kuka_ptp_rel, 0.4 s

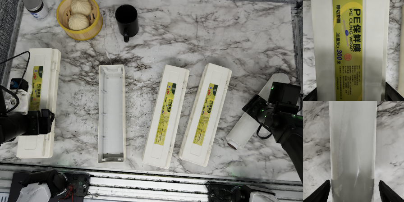R joints -7 84 43 -31 8 28, 289 -368 44, 29 -20 -93, -59 -80 -1, 76. L joints 14 58 51 -64 3 9, 206 347 149, 32 3 -95, 7 -100 0, 83. Camera 143 -1 780, 21 2 -98, 7 -100 0

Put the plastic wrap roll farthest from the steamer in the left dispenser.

R: PTP_REL {A1 -0.27, A2 2.30, A3 0.51, A4 -0.06, A5 -0.34, A6 -0.06}
R: GRIP(44.9)
L: GRIP(69.5)
